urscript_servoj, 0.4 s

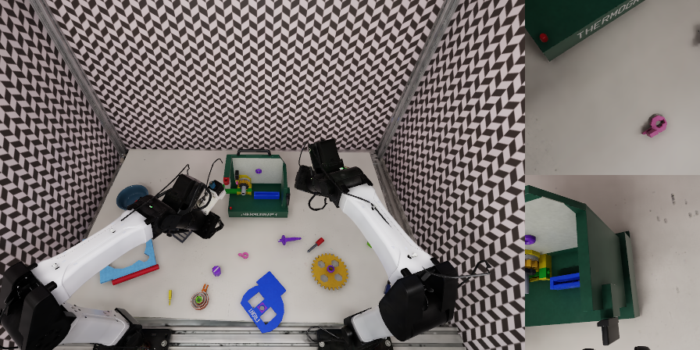R joints 18 85 81 -44 1 30, 386 -179 244, 62 18 -76, -10 -94 -31, 20. L joints -34 80 65 -43 7 -3, 284 89 171, 36 -40 -84, -58 -81 13, 36. Camera -109 -52 870, 64 0 -77, 0 -100 0
servoj([0.3221, 1.4773, 1.4085, -0.7754, 0.0255, 0.5309]) # right
rq_move(201) # right
servoj([-0.5947, 1.3972, 1.1376, -0.7440, 0.1240, -0.0468]) # left
rq_move(158) # left

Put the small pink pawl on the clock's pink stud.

rq_move(200) # right
servoj([-0.8313, 1.3941, 1.1905, -0.8636, -0.1339, -0.4086]) # left
rq_move(154) # left
